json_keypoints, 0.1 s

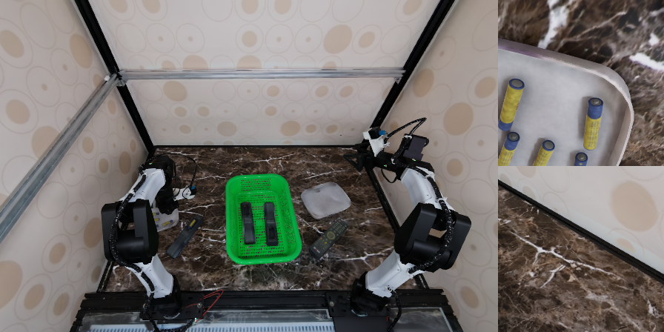R 455 -339 274, 71 62 -34, 66 -75 0, 75. L 314 368 97, 1 16 -99, -86 -50 -9, 21. Camera -129 65 881, 65 -1 -76, -1 -100 1
{"right": {"points": [370.0, -413.4, 315.0, 423.1, -303.2, 273.4, 486.1, -374.8, 273.8]}, "left": {"points": [313.0, 348.4, 215.8, 296.6, 357.7, 95.6, 331.7, 377.8, 99.2]}}

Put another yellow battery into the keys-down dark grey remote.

{"right": {"points": [370.0, -413.4, 315.2, 423.2, -303.4, 273.6, 486.0, -374.6, 273.8]}, "left": {"points": [316.3, 354.7, 210.8, 292.5, 370.6, 92.4, 329.9, 389.0, 94.7]}}
